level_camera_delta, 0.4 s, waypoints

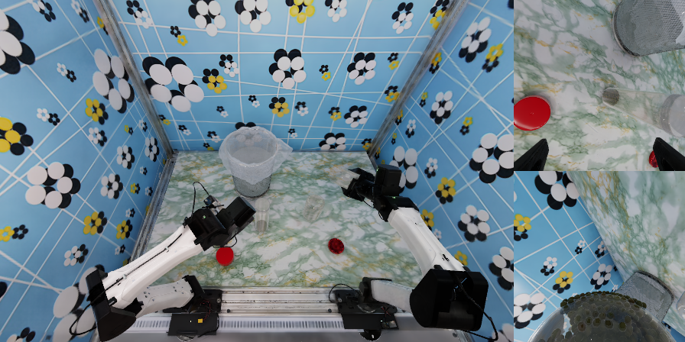R 353 660 501, -26 53 81, -41 69 -59, 64. L -77 673 322, 8 84 53, 74 -41 53, 92. Camera 881, 0 77 64, 100 0 0

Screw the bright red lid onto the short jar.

R350440492539480494459 L457594466455460495501
